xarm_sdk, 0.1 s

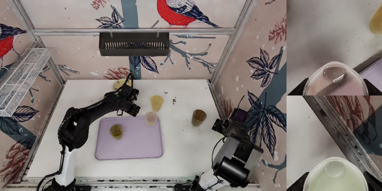R 300 -516 62, 40 -28 -87, -57 -82 0, 84. L 452 19 61, 40 -25 -88, -53 -85 0, 83. Camera -113 -54 881, 64 0 -77, 0 -100 0
right.set_servo_cartesian([299.9, -515.8, 62.1, 179.9, -29.4, -34.7])
right.set_gripper_position(779)
left.set_servo_cartesian([452.4, 18.8, 61.0, -180.0, -28.1, -31.9])
left.set_gripper_position(768)

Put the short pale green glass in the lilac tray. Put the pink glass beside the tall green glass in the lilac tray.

right.set_servo_cartesian([299.8, -514.8, 60.2, 179.9, -29.2, -34.9])
right.set_gripper_position(769)
left.set_servo_cartesian([452.6, 18.6, 61.1, -180.0, -28.2, -31.9])
